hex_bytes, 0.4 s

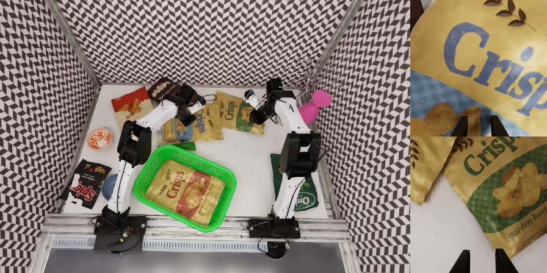R 233 876 591, -29 92 26, 76 5 65, 22. L -64 954 635, 19 93 31, 60 14 -79, 22. Camera 1000, 1 87 49, 100 -1 0

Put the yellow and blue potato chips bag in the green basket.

9939E2A4282E7F1793C0C80180B7FC800800800C0F
